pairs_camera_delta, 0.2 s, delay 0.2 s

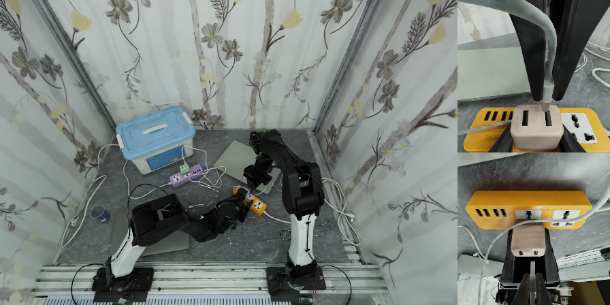R 91 154 869, -30 84 45, 76 49 -42, 6. L 78 201 914, 62 -39 69, 76 50 -40, 41. Camera 887, 0 -63 -78

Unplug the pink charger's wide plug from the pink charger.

R: position x=+5 y=+0 z=-9 rotation rx=-0.5 ry=-0.3 rz=-0.2 grip=-6 | L: position x=-5 y=+21 z=+14 rotation rx=-2.0 ry=-2.9 rz=+3.5 grip=-41
